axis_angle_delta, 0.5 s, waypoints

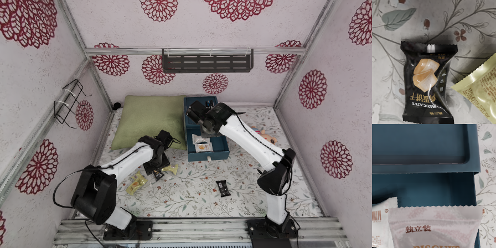R 347 -72 268, 53 -24 -81, -3 -96 27, 42. L 251 199 100, 14 8 -99, 47 -88 -1, 62. Camera -128 58 885, 64 0 -77, -1 -100 -1

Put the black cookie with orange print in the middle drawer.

right position: 1.3 0.5 -2.9; rotation: 0.77 -0.64 -0.02 2.7; gripper: 4.0
left position: 1.3 -0.3 -2.7; rotation: -0.55 -0.84 0.00 3.1; gripper: 6.3
